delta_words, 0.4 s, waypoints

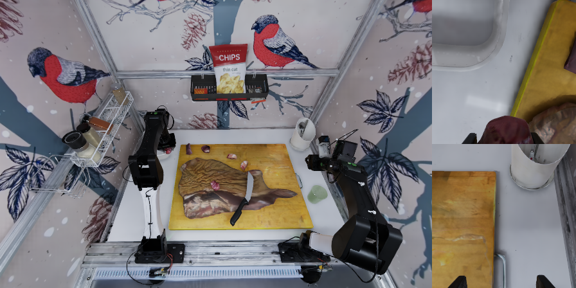R 452 680 473, 0 72 70, 100 0 0, 53. L -264 737 586, -3 100 8, 96 1 28, 38. Camera 876, -1 76 65, 100 1 0

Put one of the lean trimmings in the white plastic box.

R right 0 open 1 L left 89 up 3 away 94 tipaway 20 cw 5 tipleft 5 close 6
